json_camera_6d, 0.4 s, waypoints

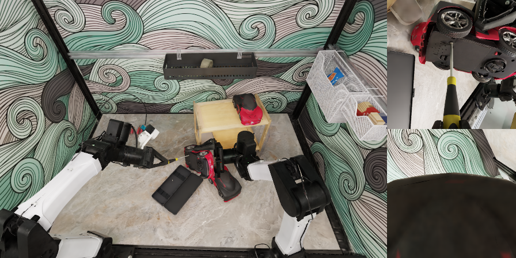R 20 116 771, -99 12 -3, 11 96 25, 85. L -105 115 721, 84 26 48, 53 -18 -83, 15. Camera 859, -4 -66 -75
{"right": {"position": [0.020, 0.116, 0.771], "rotation": [-0.059, -0.250, 0.967, 0.105, 0.961, 0.255], "gripper": 0.085}, "left": {"position": [-0.105, 0.115, 0.721], "rotation": [0.126, -0.948, 0.291, 0.526, -0.184, -0.830], "gripper": 0.015}}

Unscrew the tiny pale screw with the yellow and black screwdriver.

{"right": {"position": [0.020, 0.116, 0.771], "rotation": [-0.059, -0.250, 0.966, 0.105, 0.961, 0.255], "gripper": 0.068}, "left": {"position": [-0.101, 0.117, 0.722], "rotation": [0.003, -0.811, 0.585, 0.343, -0.549, -0.762], "gripper": 0.000}}
